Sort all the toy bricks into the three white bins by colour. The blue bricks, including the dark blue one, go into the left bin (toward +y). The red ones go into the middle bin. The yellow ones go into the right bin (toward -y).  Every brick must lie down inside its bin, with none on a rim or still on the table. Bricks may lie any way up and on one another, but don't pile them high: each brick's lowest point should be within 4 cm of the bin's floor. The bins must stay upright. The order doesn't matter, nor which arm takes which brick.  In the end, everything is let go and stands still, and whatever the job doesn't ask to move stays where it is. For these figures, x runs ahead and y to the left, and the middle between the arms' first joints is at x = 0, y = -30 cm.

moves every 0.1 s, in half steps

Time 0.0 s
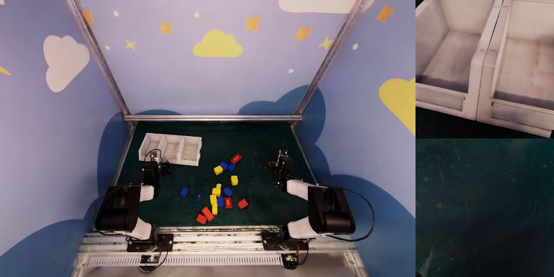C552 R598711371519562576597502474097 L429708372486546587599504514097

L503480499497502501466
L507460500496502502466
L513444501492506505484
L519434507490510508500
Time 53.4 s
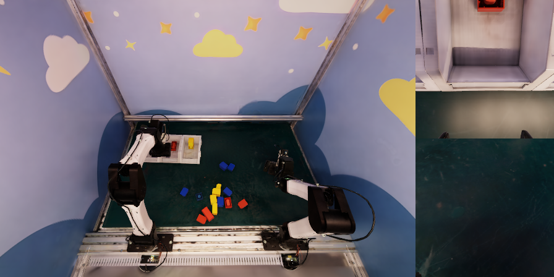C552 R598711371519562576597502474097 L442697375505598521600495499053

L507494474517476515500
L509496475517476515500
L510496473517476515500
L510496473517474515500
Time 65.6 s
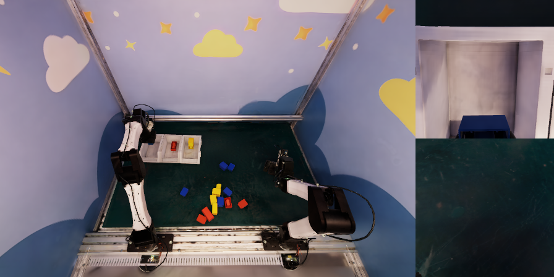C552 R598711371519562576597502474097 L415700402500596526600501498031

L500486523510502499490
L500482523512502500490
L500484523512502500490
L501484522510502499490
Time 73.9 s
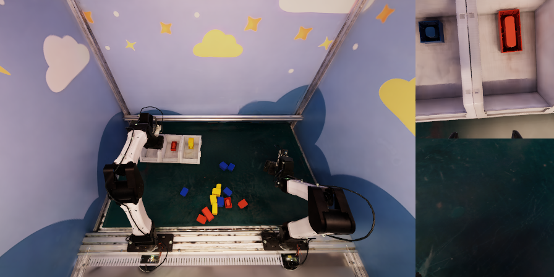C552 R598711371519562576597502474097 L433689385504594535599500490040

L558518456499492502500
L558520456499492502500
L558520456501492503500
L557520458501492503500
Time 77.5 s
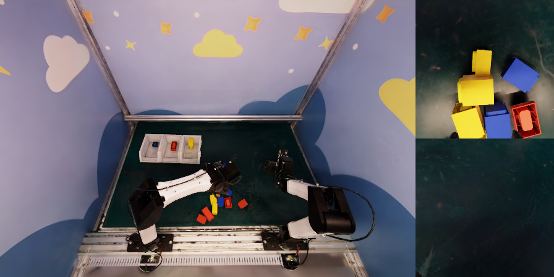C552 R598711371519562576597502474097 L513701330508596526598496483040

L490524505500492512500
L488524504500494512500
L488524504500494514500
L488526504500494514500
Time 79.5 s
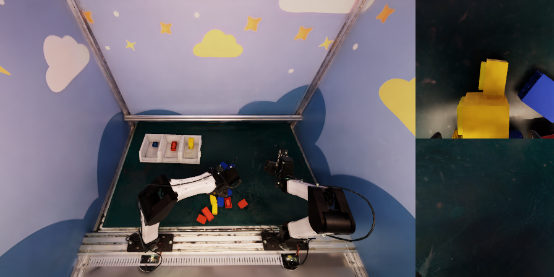C552 R598711371519562576597502474097 L512714332502596526599502486064

L503528511
L503526511
L499522509
L499522509
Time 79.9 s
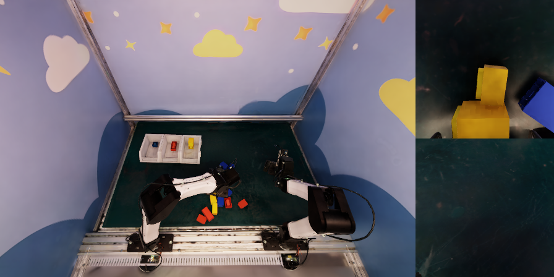C552 R598711371519562576597502474097 L512717333502596527599502486064

L497524508
L499522509
L497520508
L499514506
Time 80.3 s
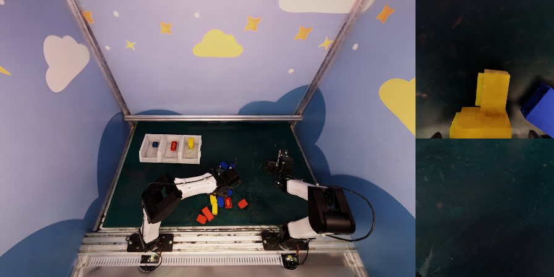C552 R598711371519562576597502474097 L513719334502596527599502486064

L498512503
L496512502
L496512502
L496512502
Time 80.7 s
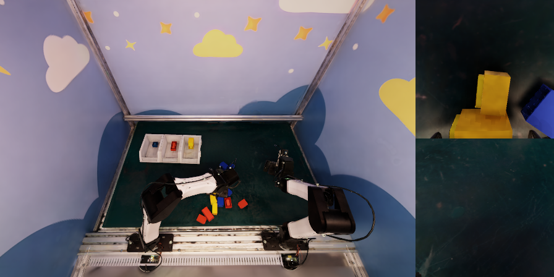C552 R598711371519562576597502474097 L512719334502596527599502486064

L498508503
L500506500
hold
hold
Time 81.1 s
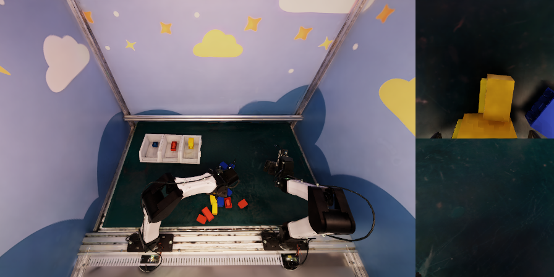C552 R598711371519562576597502474097 L512720334502596527599502485064

hold
hold
hold
hold
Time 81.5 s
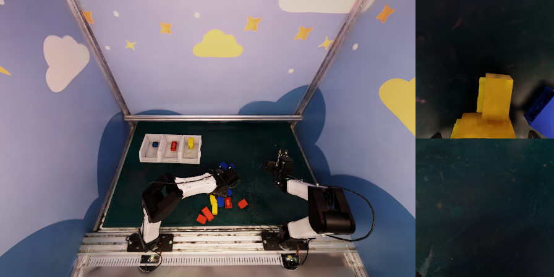C552 R598711371519562576597502474097 L512720334503596527599501485064

L500500500498500499460
L500500500500500500460
L500500500500500500460
L499500502500500500460
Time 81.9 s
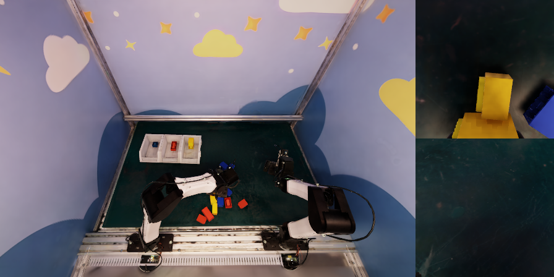C552 R598711371519562576597502474097 L512720334503596526599501485042

L500500500500500500460
L500500500500500500460
L498464503
L495430508500498500490
L484388525503496499490
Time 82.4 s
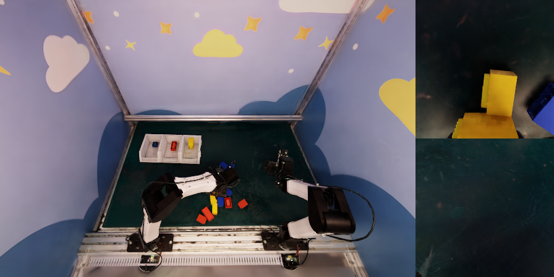C552 R598711371519562576597502474097 L511718334501597525599503485042

L476354542505494496490
L462354554505494496490
L451370556504496498490
L444404552
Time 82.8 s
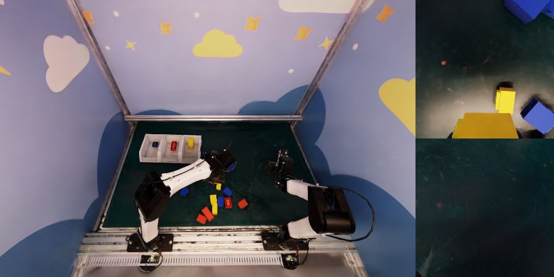C552 R598711371519562576597502474097 L507700345502596528600500490042

L443426549501502503490
L446436549
L452438555504502498490
L453442560504502498490
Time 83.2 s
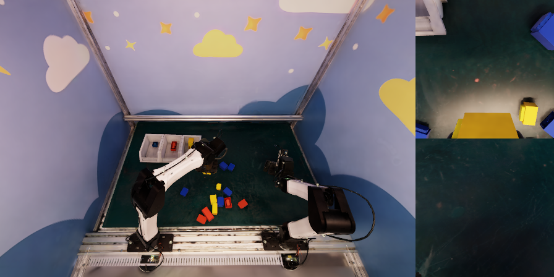C552 R598711371519562576597502474097 L498693355500596527600502492042

L454450566
L456460567504504498490
L456474567
L455480564502504501490
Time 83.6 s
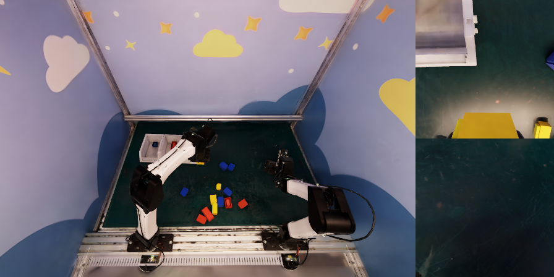C552 R598711371519562576597502474097 L489689366501596529600501494042

L458476568
L458476571504502498490
L458478571
L458486571504502498490
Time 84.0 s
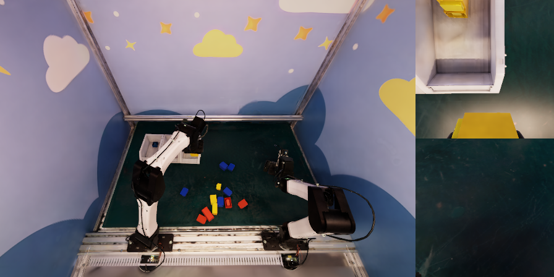C552 R598711371519562576597502474097 L481687378500596529600501496042

L460494572
L465506570503502499490
L470516571
L481532561506502499490
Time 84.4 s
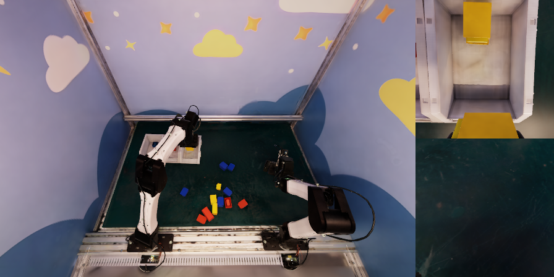C552 R598711371519562576597502474097 L474692389499596529600502497042

L489544555506502499490
L501554548507504497490
L506566546507504497490
L507570542507502497490
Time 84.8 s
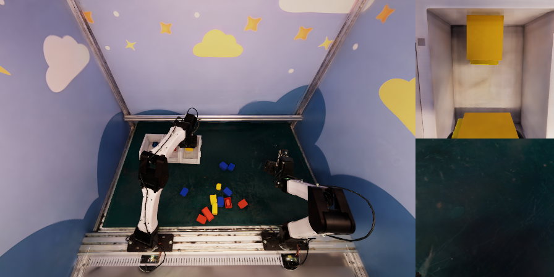C552 R598711371519562576597502474097 L473702395499596528600502496042

L506560539508502495490
L507544538509500496490
L509520531510500495490
L508514529509500496490
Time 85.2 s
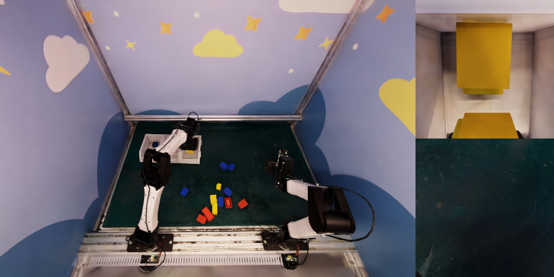C552 R598711371519562576597502474097 L473711398500596528600502496042

L506516525507500497490
L505518522507500497490
L503520521
L503514518507500497490
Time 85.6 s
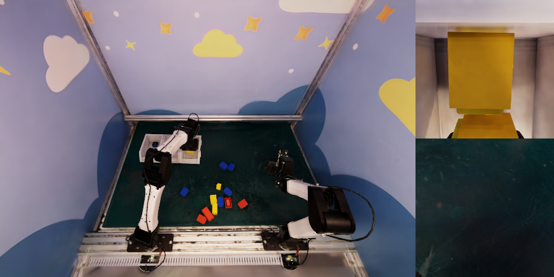C552 R598711371519562576597502474097 L473714399500596529600501496042

L503512518507500497490
L503512518
L503514518
L502510515
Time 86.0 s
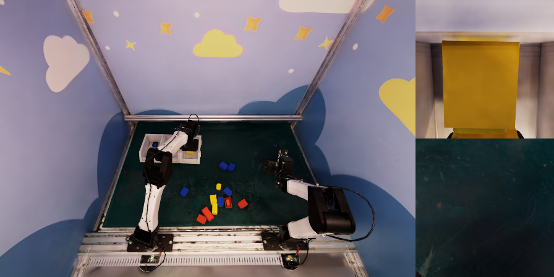C552 R598711371519562576597502474097 L473717401500596530600501496042

L503502514
L503496511
L504496509
L504496509
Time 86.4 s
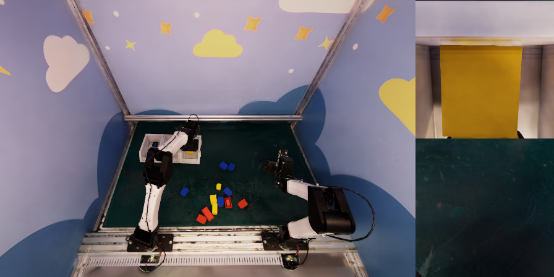C552 R598711371519562576597502474097 L473717401500595530600501496042

L504496509
L502496508
L501496506
L500498504
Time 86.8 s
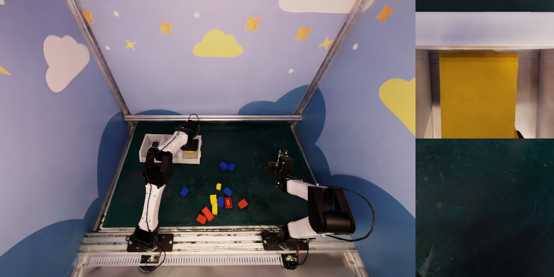C552 R598711371519562576597502474097 L474717402501595531600500496042

hold
hold
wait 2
L500496500500500500514
L500496500500500500509
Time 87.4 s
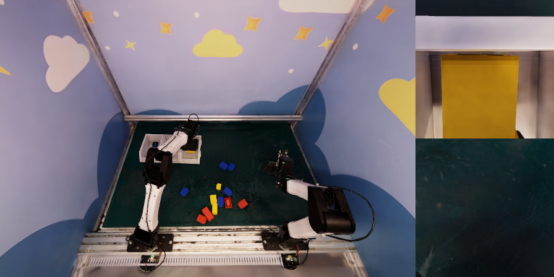C552 R598711371519562576597502474097 L474717402501595531600500496047

L501470491500500500508
L497444482
L497404467
L498364458
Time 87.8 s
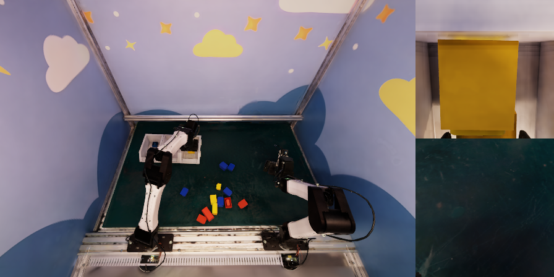C552 R598711371519562576597502474097 L473716399501596528600501496050

L505330447504504500500
L507352462507504500500
L510360454506508499500
L532404442499516502500
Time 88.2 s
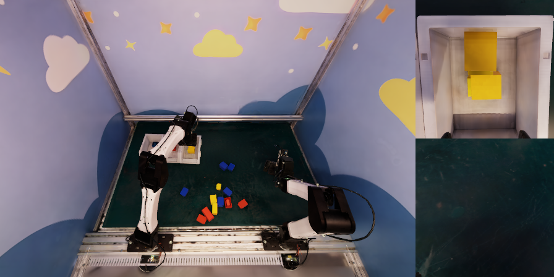C552 R598711371519562576597502474097 L473697396502595531600500494050

L548428431496524502500
L567446431499530502500
L575456436500532500500
L572470441501530498500
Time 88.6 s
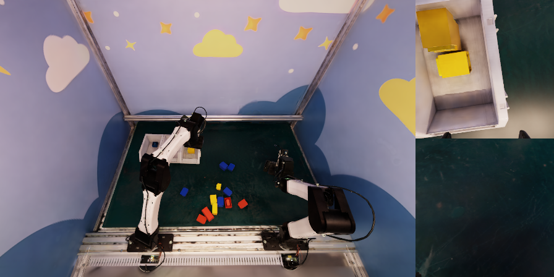C552 R598711371519562576597502474097 L484693388505596528598501480050

L570486445501530498500
L568494448501530498500
L573492456505530496500
L575490462508530495500
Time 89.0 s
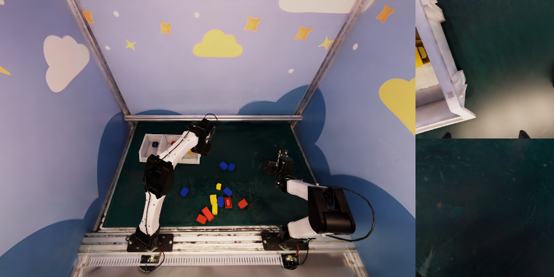C552 R598711371519562576597502474097 L494698380507597524594501465050

L577492463509530494500
L576494465509530494500
L576498465509530494500
L553490476509522494500
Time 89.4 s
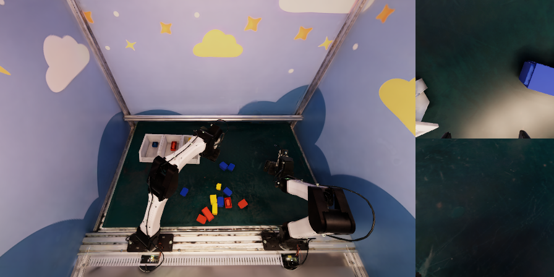C552 R598711371519562576597502474097 L506701375512596524587501451050

L549494479508520495500
L546494479505518496500
L546496479505518496500
L534498483504514498500
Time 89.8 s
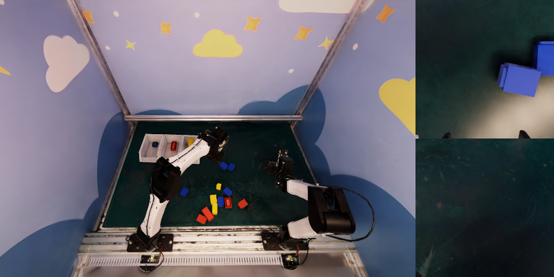C552 R598711371519562576597502474097 L512702373516596525583501444050

L534502483502512497500
L529506483501512498500
L527510484501510498500
L525512483500510500500
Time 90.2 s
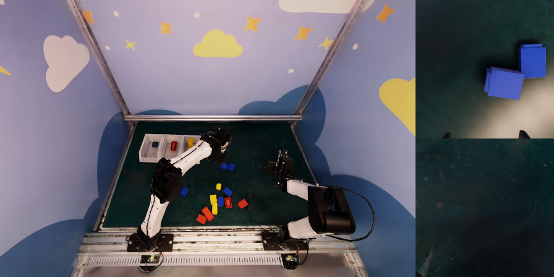C552 R598711371519562576597502474097 L516701371518595526580501440050

L524514484500510500500
L524514484500510500500
L521512485500508500500
L520512484498508499500
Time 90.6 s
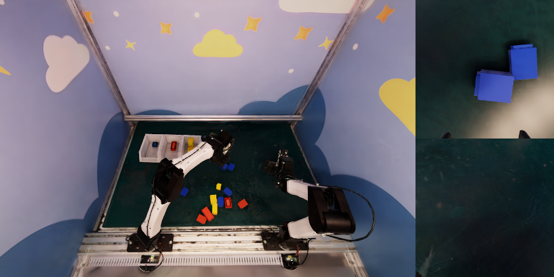C552 R598711371519562576597502474097 L518703370519595525578501437050

L516510486497506501500
L512508489
L508506491
L508502491
